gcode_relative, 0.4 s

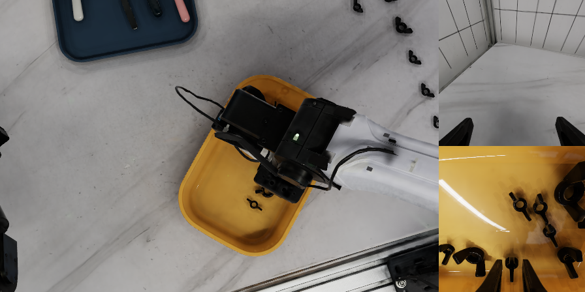R 208 -101 27, 0 0 -100, 69 -72 0, 25. L 395 349 99, 89 33 -32, 35 -94 3, 91. Camera 156 8 772, 14 -3 -99, -29 -96 -1

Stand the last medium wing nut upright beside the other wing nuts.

T1 G91 G1 X-0.2 Y0.4 Z1.1 A0.1 B-0.1 C0.1 S0.0
T2 G91 G1 X0.0 Y0.0 Z0.0 A0.0 B0.0 C0.0 S91.6
